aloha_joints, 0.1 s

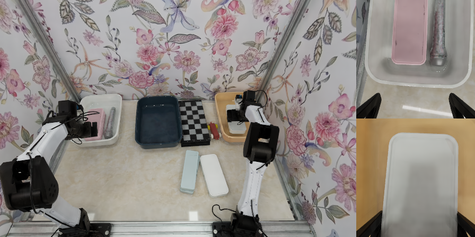R joints -12 136 112 -37 -6 -12, 565 -404 55, 50 0 -87, 2 -100 1, 89. L joints 9 93 73 -42 0 0, 394 369 151, 47 8 -88, 16 -99 0, 92. Camera -138 -58 888, 64 -1 -77, -1 -100 1
[0.157, 1.620, 1.279, -0.726, 0.007, -0.008, 0.99, -0.202, 2.373, 1.952, -0.639, -0.101, -0.201, 0.96]

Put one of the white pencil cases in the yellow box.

[0.157, 1.620, 1.279, -0.726, 0.007, -0.008, 1.00, -0.202, 2.394, 1.919, -0.602, -0.110, -0.197, 0.52]
